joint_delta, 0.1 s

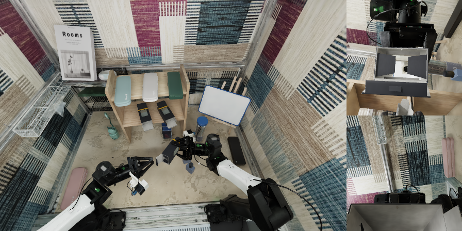R joints 22 73 33 40 -61 98, 253 -54 254, 15 99 -1, -16 2 -99, 61. L joints -36 43 22 21 33 82, 185 57 264, 35 -93 -1, -15 -5 -99, 22. Camera -83 -31 900, 64 -4 -77, -6 -100 0

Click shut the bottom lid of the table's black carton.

R500500500500500500497 L496504503501502500499
